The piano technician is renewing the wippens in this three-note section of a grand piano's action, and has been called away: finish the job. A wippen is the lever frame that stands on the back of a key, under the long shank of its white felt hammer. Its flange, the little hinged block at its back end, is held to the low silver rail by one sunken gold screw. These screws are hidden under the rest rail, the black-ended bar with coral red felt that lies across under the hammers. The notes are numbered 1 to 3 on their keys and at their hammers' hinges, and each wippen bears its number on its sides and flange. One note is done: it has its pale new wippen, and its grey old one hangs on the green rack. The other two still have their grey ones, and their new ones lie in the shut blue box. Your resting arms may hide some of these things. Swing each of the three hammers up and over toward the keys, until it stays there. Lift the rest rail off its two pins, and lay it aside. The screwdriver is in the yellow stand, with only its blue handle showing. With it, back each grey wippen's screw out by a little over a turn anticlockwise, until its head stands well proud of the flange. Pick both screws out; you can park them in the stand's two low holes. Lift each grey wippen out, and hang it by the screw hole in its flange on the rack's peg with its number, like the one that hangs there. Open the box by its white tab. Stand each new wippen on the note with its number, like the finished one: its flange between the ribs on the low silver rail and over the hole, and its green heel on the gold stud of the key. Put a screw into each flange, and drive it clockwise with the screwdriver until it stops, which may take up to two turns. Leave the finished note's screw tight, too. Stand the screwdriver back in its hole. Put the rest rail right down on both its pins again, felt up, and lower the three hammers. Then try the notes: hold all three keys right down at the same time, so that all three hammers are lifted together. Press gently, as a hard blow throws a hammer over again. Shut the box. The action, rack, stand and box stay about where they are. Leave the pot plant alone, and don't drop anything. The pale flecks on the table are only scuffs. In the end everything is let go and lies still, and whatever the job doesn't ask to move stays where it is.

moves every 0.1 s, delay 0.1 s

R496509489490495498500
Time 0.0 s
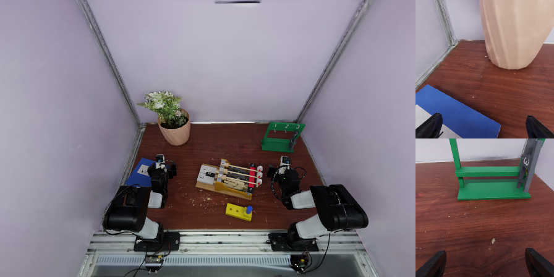C550 R598705371515538591599498484086 L437698373482528594598508516087

R492518477479491495500
R490510474478488493500
R489502475480486492500
R489498479481485492500
R488496479481484491500
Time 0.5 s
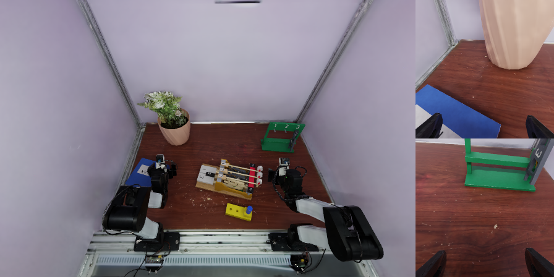C550 R595704364508550586600491495086 L437698373482528594598508516087

R487496478481483491500
R486495476480481492500
R484492474479478492500
R483488473479476492500
R482484473479473492500
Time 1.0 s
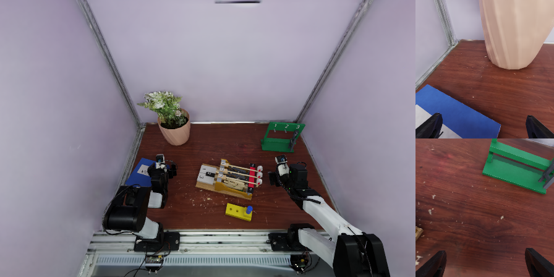C550 R591698359497564577597483518086 L437698373482528594598508516087

R481483472479471492500
R480484470479469493500
R477485468478468495500
R474485467476463497492
R472480466475459499492
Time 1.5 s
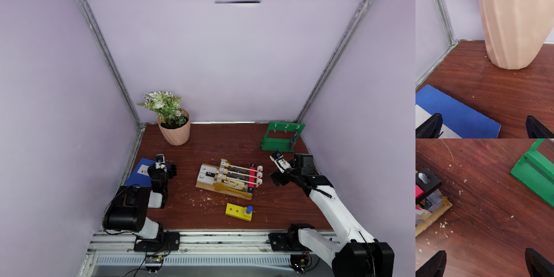C550 R585688353482579558583481552085 L437698373482528594598508516087

R469477470477456502484
R467476471478455505484
R467479486484454506484
R468480500489454506484
R476487499493466506484
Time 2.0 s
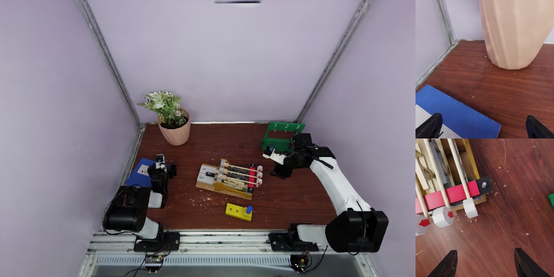C550 R576678353462589526548495588058 L437698373482528594598508516087

R482492491495478505484
R488495481495488504484
R491494483496492503486
R492494488497495503492
R493494490497496503500
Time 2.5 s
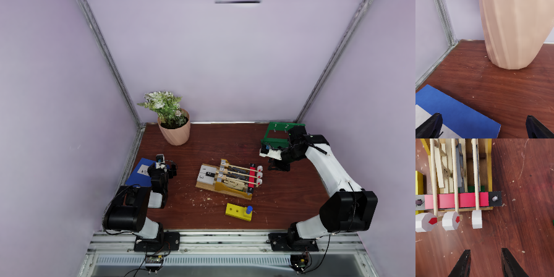C550 R573677354456589514528498596031 L437698373482528594598508516087

R494494492498498503500
R496496495498499502500
R498498497
hold
hold
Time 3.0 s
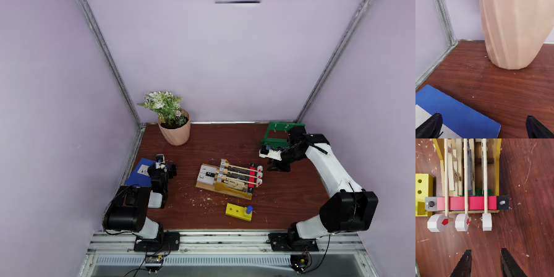C550 R571675352453588511525501597029 L437698373482528594598508516087

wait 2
R497505505502500500500
R493508510503500500500
R490513512503500500500
R490517512
R490523510
